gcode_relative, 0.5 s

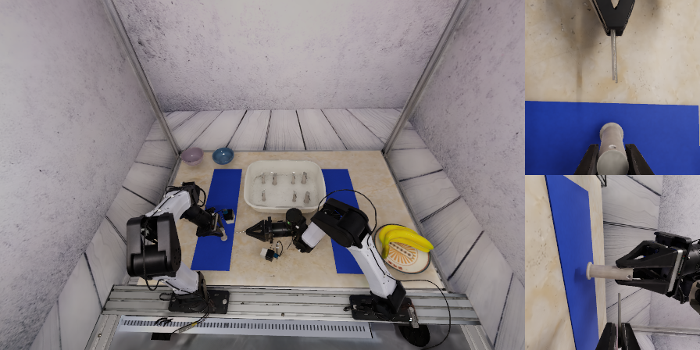R 232 146 72, -9 100 -3, 1 3 100, 3. L 230 258 78, -2 -50 -87, -100 -5 5, 19. Camera -157 50 862, 65 6 -76, 4 -100 -4

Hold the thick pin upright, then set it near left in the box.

T1 G91 G1 X1.5 Y10.3 Z-1.0 A0.0 B0.0 C0.0 S0.0
T2 G91 G1 X-2.1 Y-1.5 Z-14.8 A0.0 B-0.2 C-0.6 S6.3
